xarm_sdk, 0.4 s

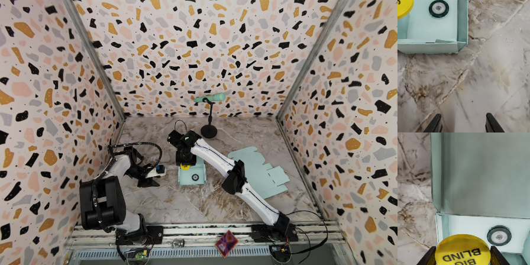R 311 112 87, 7 10 -99, 4 -99 -10, 51. L 220 248 84, 1 -60 -80, -100 -3 1, 41. Camera -129 63 868, 65 -3 -76, -2 -100 2
right.set_servo_cartesian([311.4, 111.9, 86.5, -174.3, -4.2, 2.0])
right.set_gripper_position(473)
left.set_servo_cartesian([220.3, 248.0, 84.5, 178.9, -37.2, -87.6])
left.set_gripper_position(373)

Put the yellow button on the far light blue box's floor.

right.set_servo_cartesian([309.1, 107.4, 32.6, -179.2, -0.3, 1.7])
right.set_gripper_position(454)
left.set_servo_cartesian([220.4, 247.8, 84.7, 178.9, -37.3, -87.6])
left.set_gripper_position(372)
